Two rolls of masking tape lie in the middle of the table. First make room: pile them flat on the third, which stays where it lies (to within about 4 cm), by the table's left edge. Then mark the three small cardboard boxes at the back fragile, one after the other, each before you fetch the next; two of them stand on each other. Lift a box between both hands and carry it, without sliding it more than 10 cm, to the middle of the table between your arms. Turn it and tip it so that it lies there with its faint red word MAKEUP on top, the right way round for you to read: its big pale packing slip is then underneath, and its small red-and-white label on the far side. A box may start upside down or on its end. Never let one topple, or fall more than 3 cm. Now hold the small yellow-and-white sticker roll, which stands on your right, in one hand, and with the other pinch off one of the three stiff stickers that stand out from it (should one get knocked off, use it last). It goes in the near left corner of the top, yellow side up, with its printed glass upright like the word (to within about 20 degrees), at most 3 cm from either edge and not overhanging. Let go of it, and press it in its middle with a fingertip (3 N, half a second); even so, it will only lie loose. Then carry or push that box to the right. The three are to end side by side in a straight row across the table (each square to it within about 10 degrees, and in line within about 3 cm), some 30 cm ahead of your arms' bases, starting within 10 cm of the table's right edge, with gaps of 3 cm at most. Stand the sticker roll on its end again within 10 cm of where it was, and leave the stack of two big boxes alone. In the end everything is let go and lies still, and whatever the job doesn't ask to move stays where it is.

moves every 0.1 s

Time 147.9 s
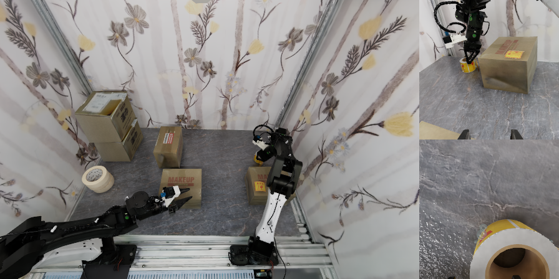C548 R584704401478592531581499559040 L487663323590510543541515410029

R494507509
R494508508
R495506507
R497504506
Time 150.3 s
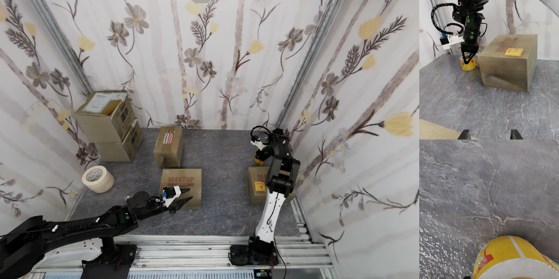C548 R583706403478592532580498560019 L487664323590512543541515410029

R500451500506499500490 L503496502
R499439501508500500490 L504493502
R498432501509500500490 L504492502
R497428501509500500490 L505492502502500497500
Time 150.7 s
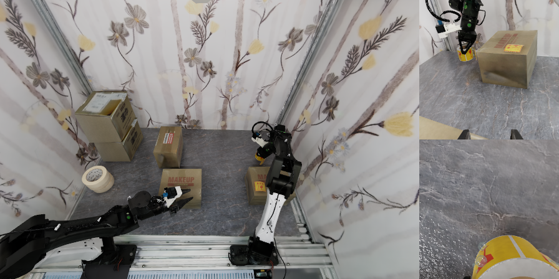C548 R583697403479592534580496560019 L487666323589514543541514410029

R490428497508500501490 L505489502502500497500
R482431492506500502490 L506488502502500497500
R476436488503500503490 L505487503502500496500
R468441486501500504490 L506486504502500496500
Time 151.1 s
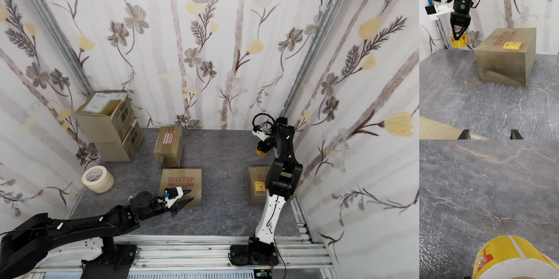C548 R579683403479591537580494559019 L488667323589515542540514410029

R463446484500500505490 L507485504503500496500
R461451480498501506490 L507483504503500495500
R459455478498502506490 L507481504503500495500
R459457477498502506490 L508481504503500495500
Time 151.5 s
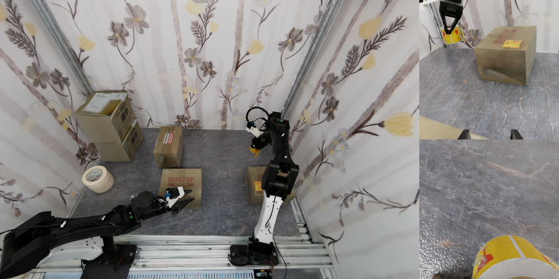C548 R567675399476591532580500560019 L489668323589515542540514410029

R459460477497503505490 L508481504503500495500
R460464474497503505490 L508482504503500495500
R461466472498503505490 L507483505503499495500
R464467471499504505490 L507482505503499495500
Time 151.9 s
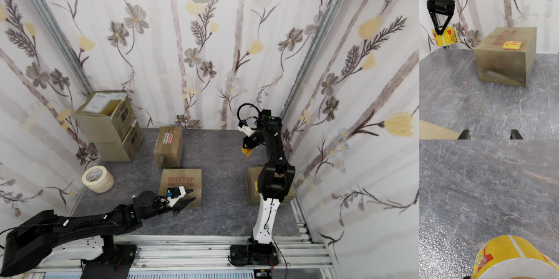C548 R554670393472592527580506559019 L490668324589515542540514410029

R466469467500504504490 L507482505503499495500
R467472466502504504490 L507482505503500495500
R469475467503504503490 L507482504503500495500
R471475469506504503490 L508482504503500496500
